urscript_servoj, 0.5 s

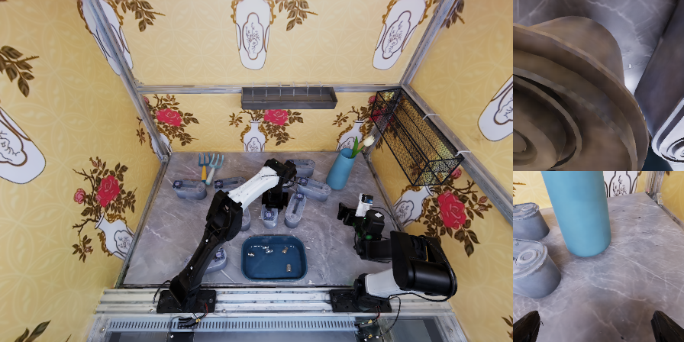R joints -11 83 10 52 -6 5, 337 -351 80, 93 -7 -36, -12 -98 -12, 92. L joints -43 139 131 -86 7 -34, 320 -21 83, -12 -4 -99, -15 -99 6, 24. Camera -135 48 886, 64 1 -76, 0 -100 -1
servoj([-0.1889, 1.4510, 0.1719, 0.9005, -0.1085, 0.0936]) # right
rq_move(0) # right
servoj([-0.7538, 2.4346, 2.2948, -1.4983, 0.1218, -0.5892]) # left
rq_move(188) # left

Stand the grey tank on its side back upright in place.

servoj([-0.7579, 2.4284, 2.1477, -1.3360, 0.0363, -0.6262]) # left
rq_move(255) # left
